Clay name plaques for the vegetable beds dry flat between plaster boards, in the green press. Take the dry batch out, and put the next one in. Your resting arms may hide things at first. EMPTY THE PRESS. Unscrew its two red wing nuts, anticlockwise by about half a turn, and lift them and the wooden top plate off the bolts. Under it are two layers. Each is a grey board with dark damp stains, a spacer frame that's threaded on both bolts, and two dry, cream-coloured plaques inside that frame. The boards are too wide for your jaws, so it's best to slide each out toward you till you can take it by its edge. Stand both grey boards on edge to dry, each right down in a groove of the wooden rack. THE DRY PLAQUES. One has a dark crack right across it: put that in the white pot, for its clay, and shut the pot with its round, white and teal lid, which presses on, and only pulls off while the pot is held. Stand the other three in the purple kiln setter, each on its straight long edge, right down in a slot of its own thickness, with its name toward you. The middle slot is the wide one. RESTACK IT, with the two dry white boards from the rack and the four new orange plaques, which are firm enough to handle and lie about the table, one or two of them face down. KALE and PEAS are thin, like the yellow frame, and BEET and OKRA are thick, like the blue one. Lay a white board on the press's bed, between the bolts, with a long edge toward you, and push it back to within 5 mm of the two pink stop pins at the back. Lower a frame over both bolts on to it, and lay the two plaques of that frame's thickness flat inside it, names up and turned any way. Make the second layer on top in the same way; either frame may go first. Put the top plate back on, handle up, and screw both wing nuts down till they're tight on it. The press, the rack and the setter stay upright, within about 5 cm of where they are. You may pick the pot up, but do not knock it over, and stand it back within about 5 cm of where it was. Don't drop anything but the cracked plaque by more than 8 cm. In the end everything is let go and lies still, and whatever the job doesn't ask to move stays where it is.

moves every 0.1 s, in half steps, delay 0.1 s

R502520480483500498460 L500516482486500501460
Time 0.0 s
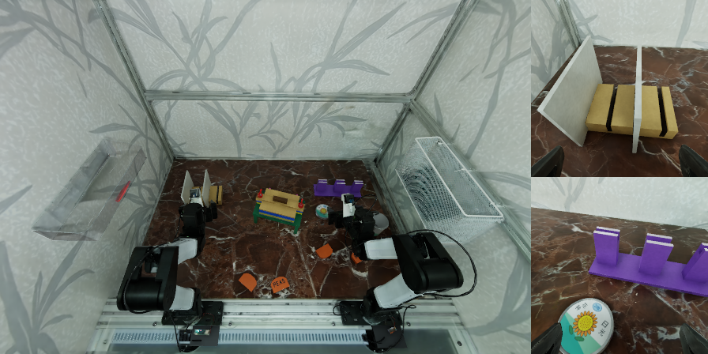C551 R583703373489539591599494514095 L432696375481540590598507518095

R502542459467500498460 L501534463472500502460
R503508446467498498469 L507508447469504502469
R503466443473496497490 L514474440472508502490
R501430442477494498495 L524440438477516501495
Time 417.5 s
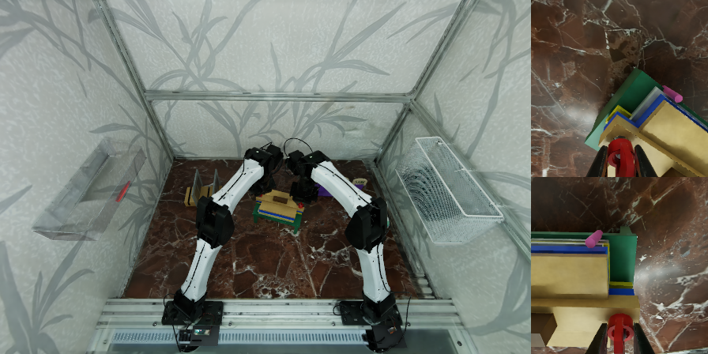C551 R538688365499600499596501472021 L496688379495598517594499534021

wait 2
L497500500500500500514
L497500500500500500512
L499500499500500500511
hold
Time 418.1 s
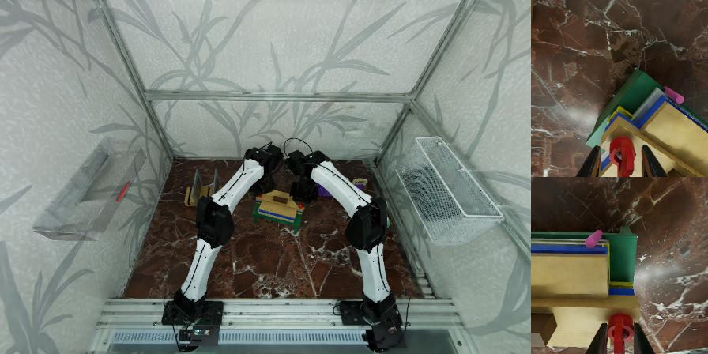C551 R538688365499600499596501472021 L496688379494598517594499534033

hold
hold
hold
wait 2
L503498500
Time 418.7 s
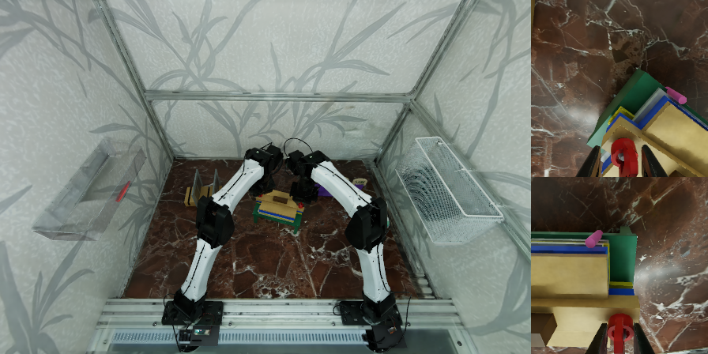C551 R538688365499600499596501472021 L495688379494598517594500534033

L503496500
L503496500
L503496500
L503496500
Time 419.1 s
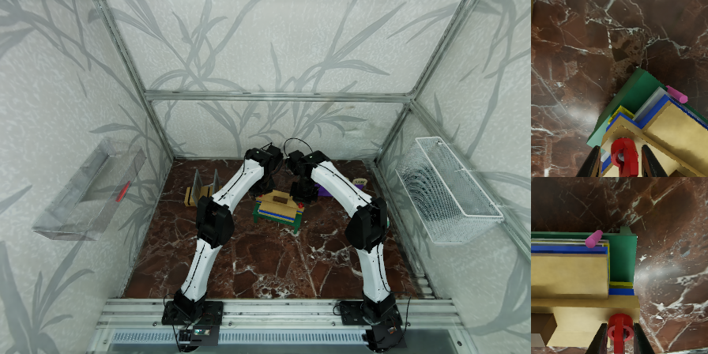C551 R538688365499600499596501472021 L495689379494598516594500534033

L501496501
L500496500
L500496500
L501496501
L500496500
L499496501
L500496500
L500496500
hold
L499496501
hold
hold
L501496501
L501496501
L501496501
L501496501
L500496503
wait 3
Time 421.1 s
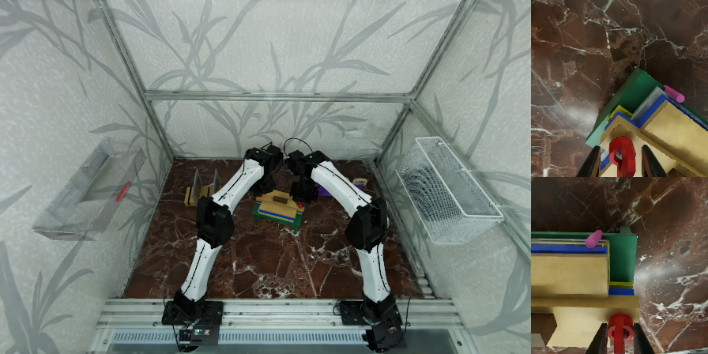C551 R538688365499600499596501472021 L496688379495598517594499534033

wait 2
L500502500500500500495
L500502500500500500495
L500502500500500500493
L499502499499500501493
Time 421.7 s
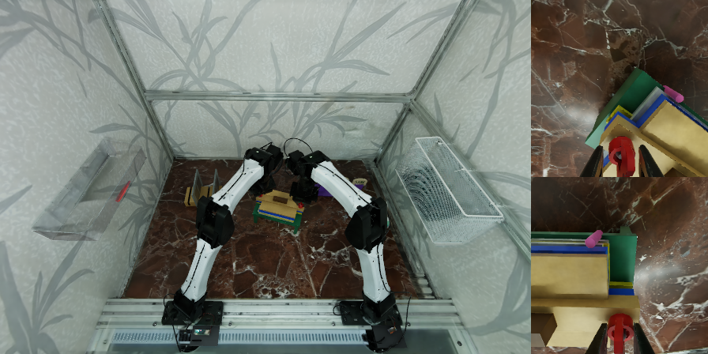C551 R538688365499600499596501472021 L496688379495598517594499534028

L500502497499500501493
L499502499499500501493
L499502499500500500493
L499502499500500500495
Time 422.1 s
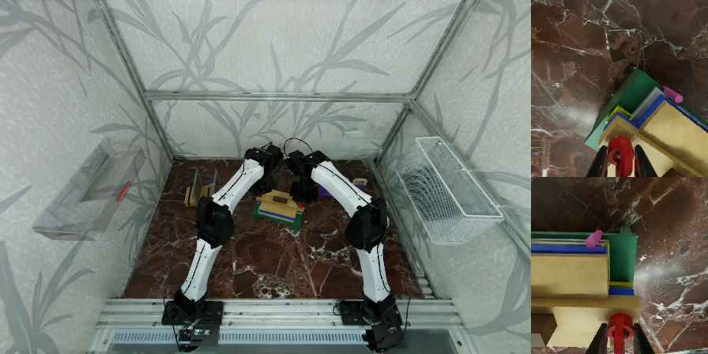C551 R538688365499600499596501472021 L496688379495598517594499534021

L499502499500500500495
L500502497499500501506
L497502497
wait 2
L499504499497500489500
L499508499493500478500
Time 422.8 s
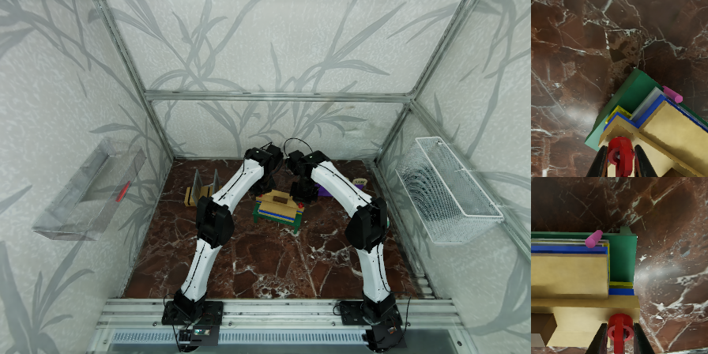C551 R538688365499600499596501472021 L496688379495598517594498534021

L501508499492502479500
L503508500494502486500
L501510499494518495500
L501510499497532497500
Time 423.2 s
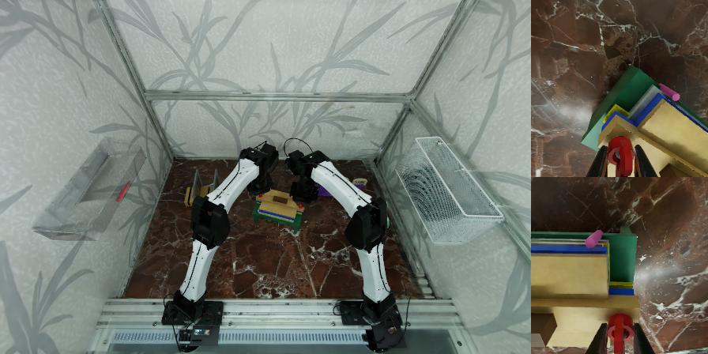C551 R538688365499600499596501472021 L496688379503599516594491534021

L500512497496544499500
L501512499497552500500
L501512499497554500500
L500514497497556500500
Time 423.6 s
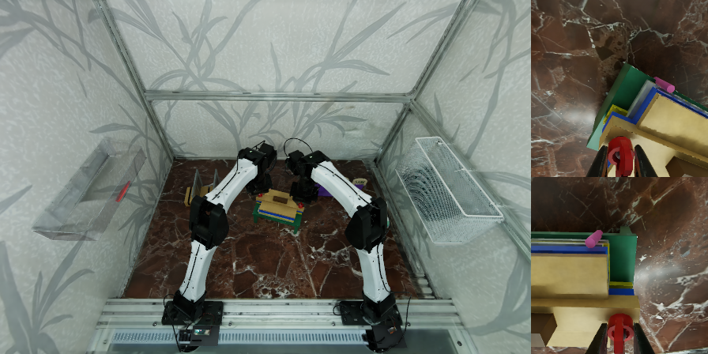C551 R538688365499600499596501472021 L496688379507599515598491516021

L501514496496556502500
L501514496496558502500
L501516496496558502500
L501518499494558500500
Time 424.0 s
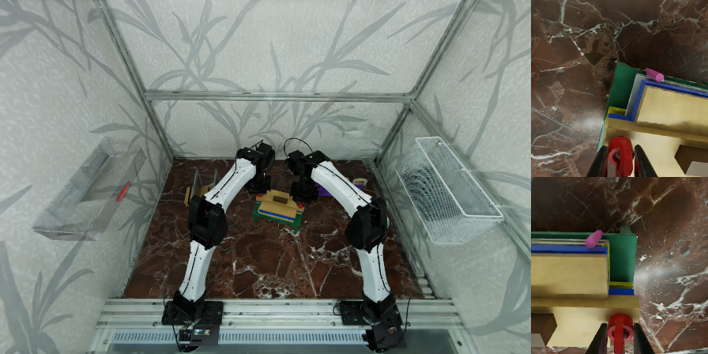C551 R538688365499600499596501472021 L496688379510599514599492490021

L501522499494556500500
L500524497494556500500
L500526497494558500500
L499530499493558502500
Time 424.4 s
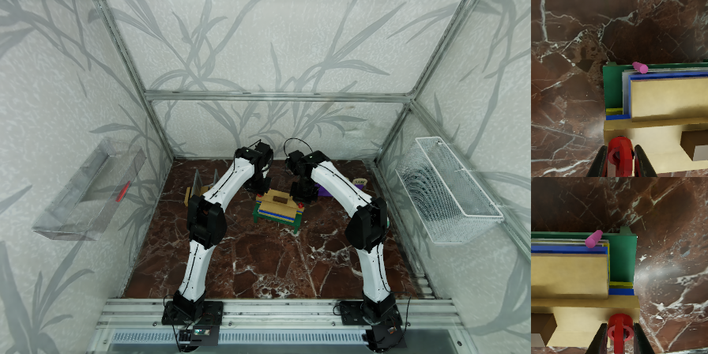C551 R538688365499600499596501472021 L496688379513599512593492465021

L499532499493558502500
L499534499492556503500
L499534499492556503500
L499534499492556503500
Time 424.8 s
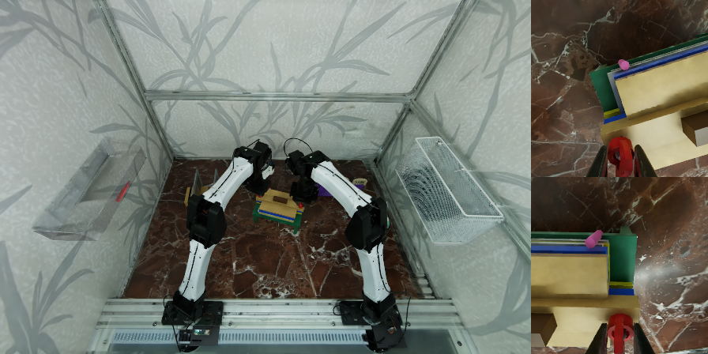C551 R538688365499600499596501472021 L496688379515598509581493441021

L499536499492556503500
L499536499492556503500
L499538499495556503500
L499538499496556502500
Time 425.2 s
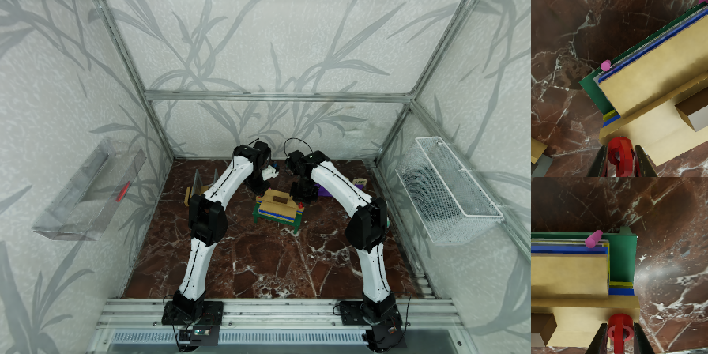C551 R538688365499600499596501472021 L497688379516599506563494422021

L499540499496558502500
L499540499496558502500
L499542499497558503500
L499542499499558501500
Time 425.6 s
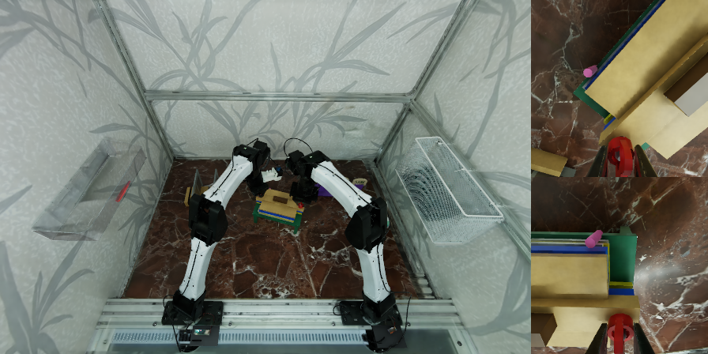C551 R538688365499600499596501472021 L497688379517598505541497409021

L499542499496542502500
L497542497493526502500
L496540496490516502500
L496540496489510503500
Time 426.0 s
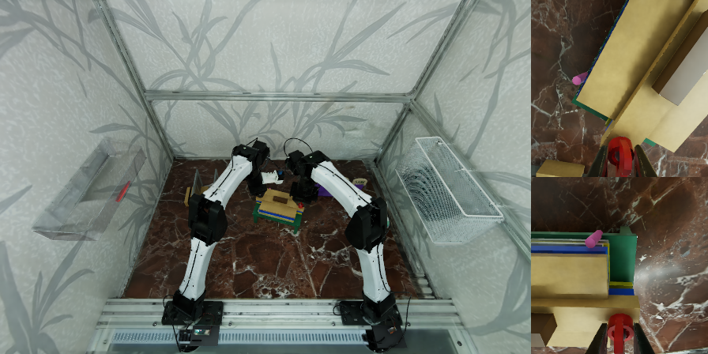C551 R538688365499600499596501472021 L497689379518598504524500403021

L500500500500500500500
L500500500
hold
hold
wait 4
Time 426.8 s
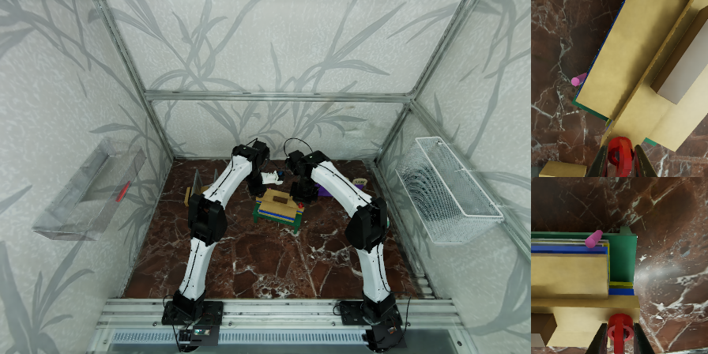C551 R538688365499600499596501472021 L497689379518598504522500402021

L499502499499500501538
L499502499499500501538
L501500501500500500522
hold
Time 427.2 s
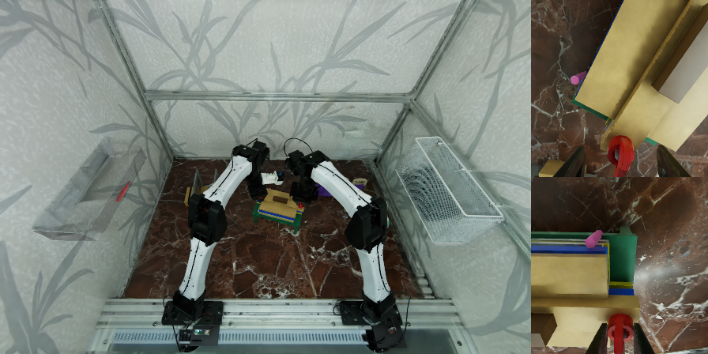C551 R538688365499600499596501472021 L496689379517598504522500402058

L504498501
L503498503
L504498501
L504498501
L504500501495454503500
L503500500489408512500
L500502503486368512500
L499510499484348512500
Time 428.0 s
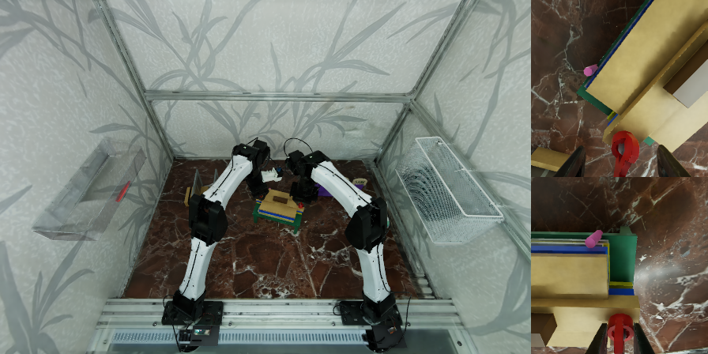C551 R538688365499600499596501472021 L496687380514599506544499410058

L493516493482338505500
L488514495484334499500
L489512498486332495500
L493510499487330491500
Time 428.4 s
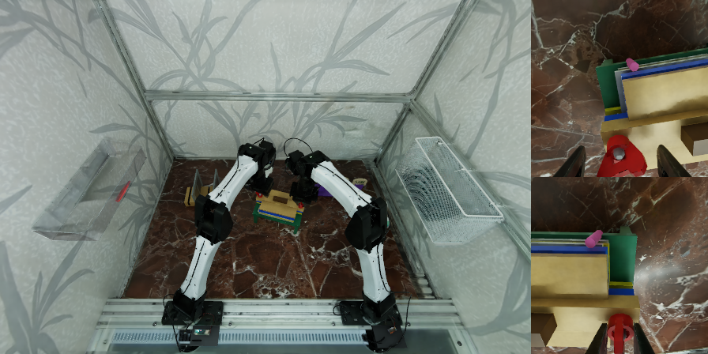C551 R538688365499600499596501472021 L497688379508599507593495465058

L494510500488330489500
L494510500488330489500
L494510500488330489500
L496508499490330491500
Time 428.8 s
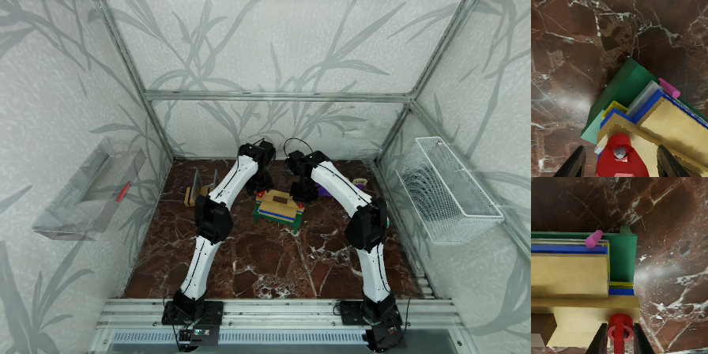C551 R538688365499600499596501472021 L496688379508599507590490543058

L496508499490330491500
L494508500491330489500
L494508500493376493500
L494506500496424499500
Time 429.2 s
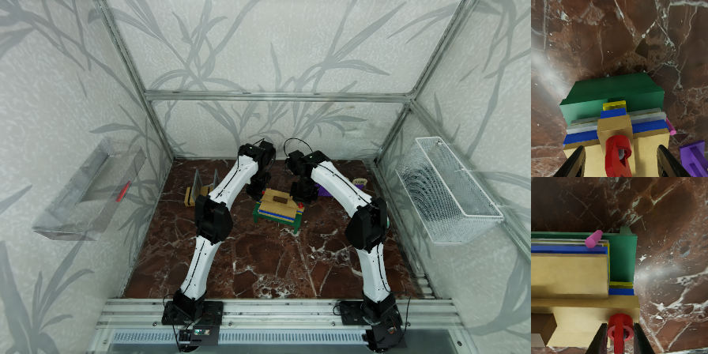C551 R538688365499600499596501472021 L496689379508599508531490594058

L494500500499462501500
L494498500500480503500
L494498500502490504500
L494498500502494504500
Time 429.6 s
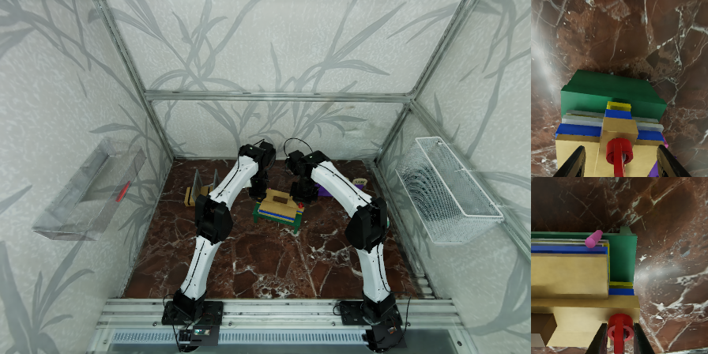C551 R538688365499600499596501472021 L496689379507599508508491599058

L496500499
hold
hold
hold
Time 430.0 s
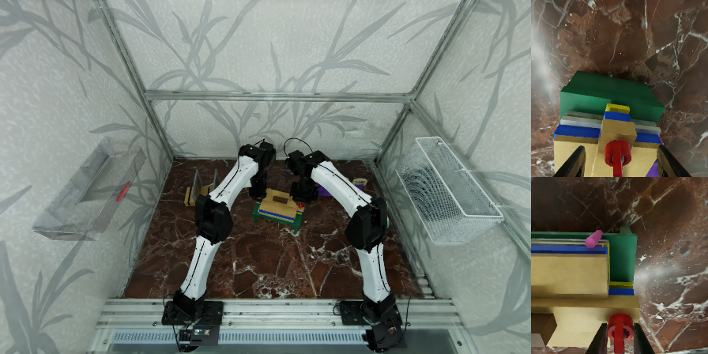C551 R538688365499600499596501472021 L496689379505599509506491599058

hold
hold
hold
hold
hold
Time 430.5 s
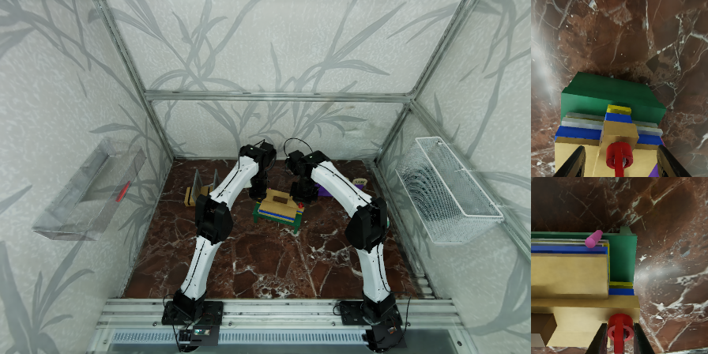C551 R538688365499600499596501472021 L496690379505600508506491599058

L500496500
L501494501
L501494501
L501494499501502499460
L501494496500502500460
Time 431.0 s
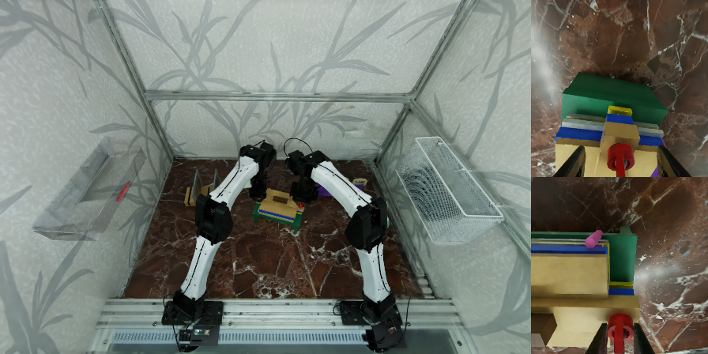C551 R538688365499600499596501472021 L496690379505600508506492599049

L500496497500500500460
L501496499501500499479
L501496499501500499480
L501494499501500499480
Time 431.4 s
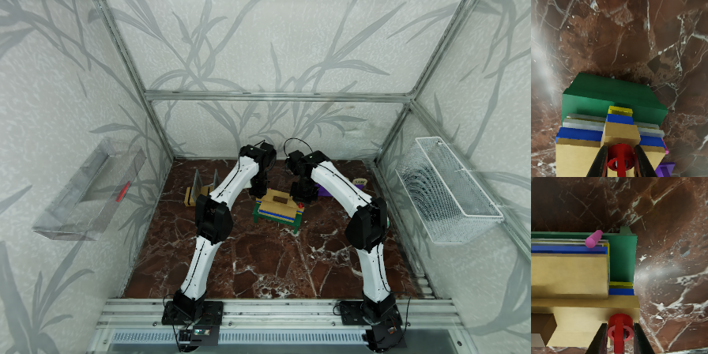C551 R538688365499600499596501472021 L496690378505600508506492599021

L501496499503542503490
L501496499503582505490
L501496499506616508490
L501496499505634510490
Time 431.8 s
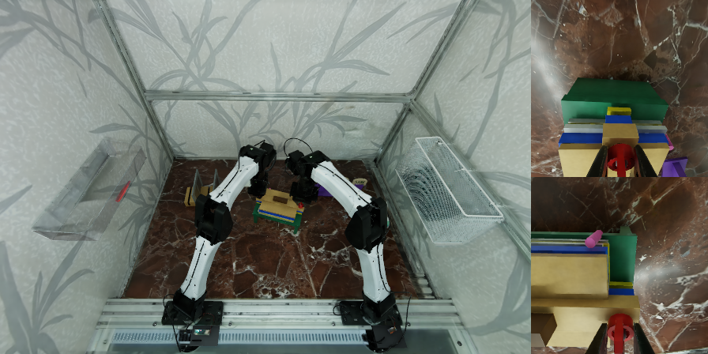C551 R538688365499600499596501472021 L495690379505600508526491596021

L501496499506642511490
L501496499506646511490
L501496499506652511490
L501496499505654512490
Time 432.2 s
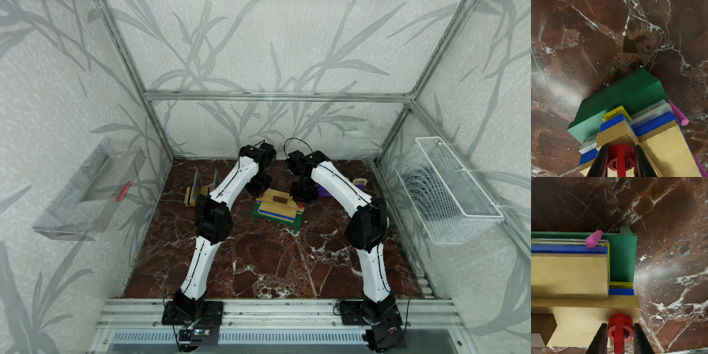C551 R538688365499600499596501472021 L496690379506600508578491562021

L500496497505654512490
L500496497506658514490
R499500499500510500490 L498496496506628511490
R500500500500520500490 L498494496503600508490
